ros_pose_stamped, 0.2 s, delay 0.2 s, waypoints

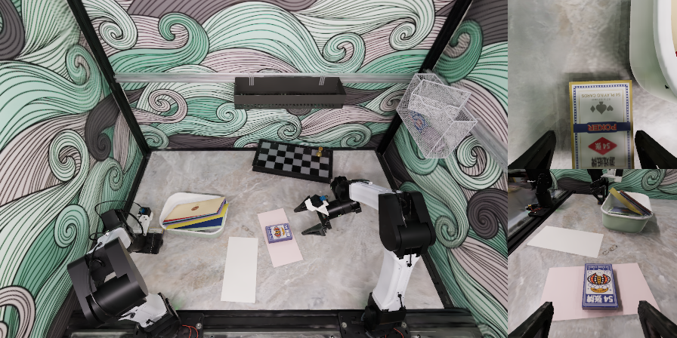R 301 -113 100, -17 91 -37, 98 18 0, 84. L 262 430 21, 41 -5 -91, -10 -100 1, 81. Camera -128 53 884, 65 0 -76, -1 -100 0
right_pose: {position: {x: 0.3005, y: -0.1134, z: 0.1000}, orientation: {x: -0.528, y: -0.637, z: -0.359, w: 0.431}}
right_gripper: {position: 0.0845}
left_pose: {position: {x: 0.2619, y: 0.4295, z: 0.0215}, orientation: {x: 0.976, y: -0.046, z: 0.213, w: 0.015}}
left_gripper: {position: 0.0808}

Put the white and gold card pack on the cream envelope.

right_pose: {position: {x: 0.2999, y: -0.1135, z: 0.0992}, orientation: {x: -0.530, y: -0.641, z: -0.353, w: 0.429}}
right_gripper: {position: 0.0852}
left_pose: {position: {x: 0.2595, y: 0.4262, z: 0.0175}, orientation: {x: 0.976, y: -0.049, z: 0.210, w: 0.020}}
left_gripper: {position: 0.0807}
